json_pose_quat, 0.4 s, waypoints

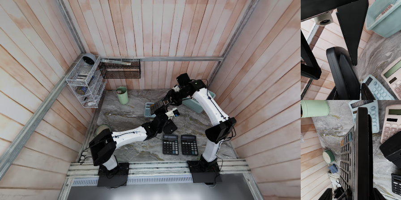R 357 -66 286, 16 59 -79, -24 -75 -62, 49. L 324 -48 258, 92 -34 -18, -34 -49 -81, 27. Camera -120 66 893, 63 -2 -78, -3 -100 0
{"right": {"position": [0.357, -0.066, 0.286], "rotation": [0.324, -0.935, 0.140, -0.037], "gripper": 0.049}, "left": {"position": [0.324, -0.048, 0.258], "rotation": [0.192, -0.607, 0.469, -0.612], "gripper": 0.027}}

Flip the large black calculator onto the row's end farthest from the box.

{"right": {"position": [0.360, -0.069, 0.275], "rotation": [0.310, -0.937, 0.155, -0.035], "gripper": 0.050}, "left": {"gripper": 0.000}}
